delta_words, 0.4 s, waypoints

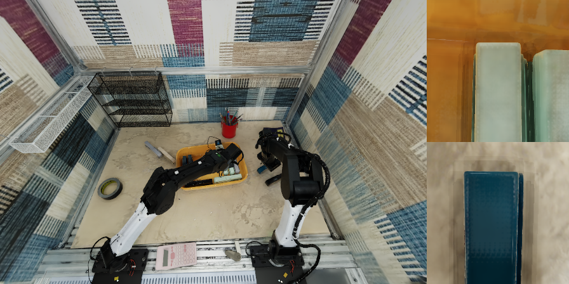R 289 763 458, 29 94 16, 51 -2 -86, 61. L 45 756 471, 8 82 57, 97 -19 14, 25. Camera 794, -1 78 63, 100 1 0

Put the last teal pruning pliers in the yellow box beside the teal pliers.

R near 1 tipaway 0 close 4 L left 3 away 2 tipaway 0 close 25
